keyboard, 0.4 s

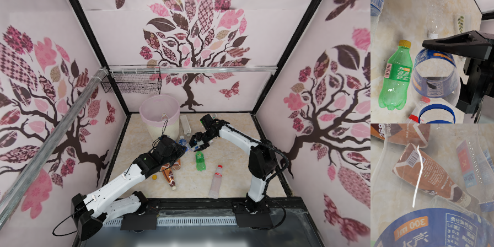R 43 732 426, -66 74 -12, -50 -32 81, 55. L -19 655 359, 55 60 59, 59 -77 23, 28. Camera 897, -1 77 64, 100 1 0

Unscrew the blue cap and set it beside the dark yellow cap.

R> a1 s1 x10 L> r1 x11
